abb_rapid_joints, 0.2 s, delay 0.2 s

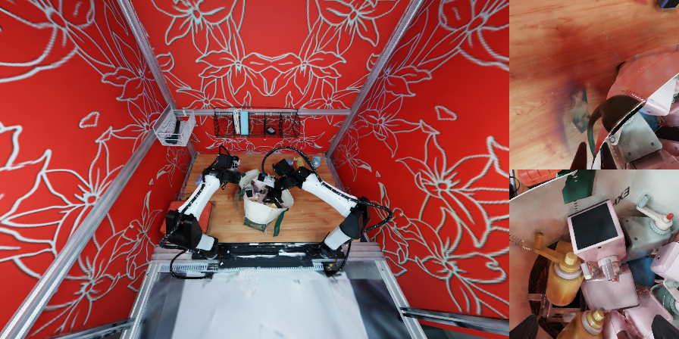R joints 42 94 87 -55 -24 -25, 243 11 204, 4 59 -80, 96 -24 -13, 91. L joints -15 82 74 -46 9 -1, 352 174 199, 50 -31 -81, -34 -93 15, 10. Camera -149 80 879, 64 -1 -77, -1 -100 1
T_ROB_R: MoveAbsJ [42.0,94.0,86.7,-55.4,-24.4,-25.3], vmax, fine, tool0;
T_ROB_R: g_MoveTo 90.8;
T_ROB_L: MoveAbsJ [-14.6,82.2,73.6,-45.8,9.3,-0.6], vmax, fine, tool0;
T_ROB_L: g_MoveTo 10.2;

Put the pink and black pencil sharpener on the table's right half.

T_ROB_R: MoveAbsJ [40.6,98.6,79.9,-33.8,-38.3,-40.0], vmax, fine, tool0;
T_ROB_R: g_MoveTo 91.6;
T_ROB_L: MoveAbsJ [-14.4,82.0,73.4,-46.0,8.4,-0.9], vmax, fine, tool0;
T_ROB_L: g_MoveTo 0.0;
